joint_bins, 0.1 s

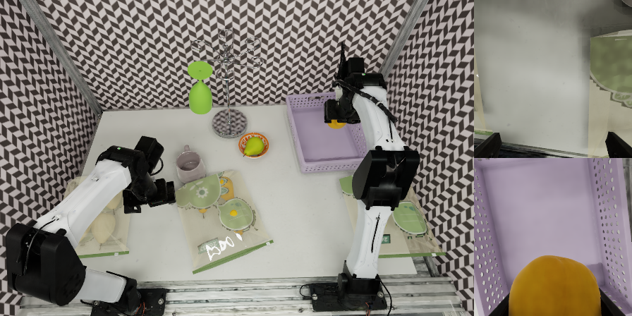R joints -4 125 127 -70 3 1, 506 -347 176, 35 -10 -93, -11 -99 6, 61. L joints -17 85 67 -72 -1 -30, 242 235 123, 0 1 -100, 23 -97 -1, 92. Camera -88 -14 861, 55 0 -83, -2 -100 -2

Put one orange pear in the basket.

128 128 129 127 128 128 56 128 128 128 128 128 128 249
